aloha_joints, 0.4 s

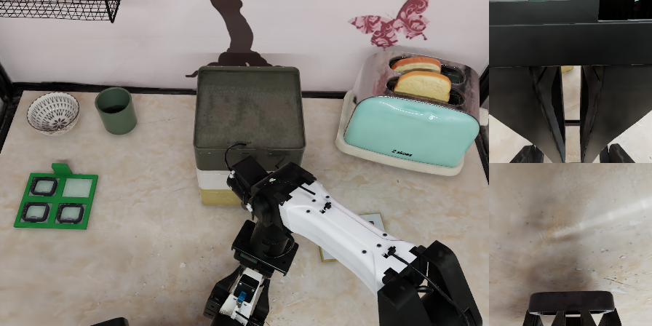R joints 38 119 96 -70 -16 62, 274 -31 76, -21 19 -96, -43 -90 -8, 13. L joints -66 113 31 64 -41 -7, 264 -25 68, 89 -40 -23, -43 -90 -10, 49. Camera 5 0 867, 54 -1 -84, 1 -100 2
[-1.151, 1.970, 0.536, 1.124, -0.712, -0.119, 0.52, 0.663, 2.075, 1.674, -1.223, -0.276, 1.088, 0.14]

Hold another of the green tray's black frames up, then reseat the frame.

[-1.151, 1.970, 0.536, 1.128, -0.712, -0.119, 0.36, 0.664, 2.085, 1.663, -1.204, -0.270, 1.090, 0.00]
